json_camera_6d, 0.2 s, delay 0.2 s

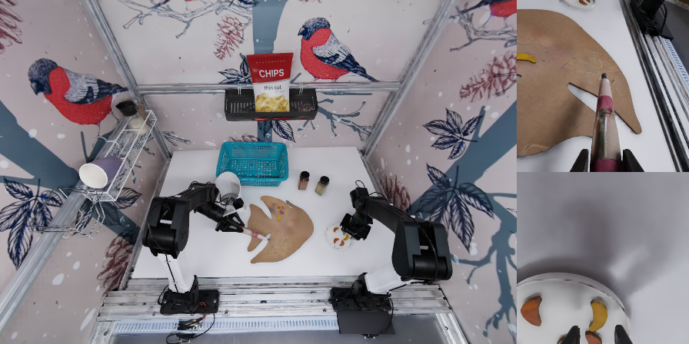R 384 268 889, 0 65 76, 79 47 -40, 24. L -71 222 838, 81 54 23, -11 52 -85, 24. Camera 891, 0 -63 -77
{"right": {"position": [0.384, 0.268, 0.889], "rotation": [0.615, -0.599, 0.512, 0.788, 0.467, -0.401], "gripper": 0.024}, "left": {"position": [-0.071, 0.222, 0.838], "rotation": [0.575, -0.664, -0.478, -0.109, 0.517, -0.849], "gripper": 0.024}}

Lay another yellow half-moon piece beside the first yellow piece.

{"right": {"position": [0.384, 0.275, 0.898], "rotation": [0.616, -0.599, 0.511, 0.788, 0.468, -0.400], "gripper": 0.024}, "left": {"position": [-0.071, 0.222, 0.838], "rotation": [0.575, -0.664, -0.478, -0.109, 0.517, -0.849], "gripper": 0.000}}
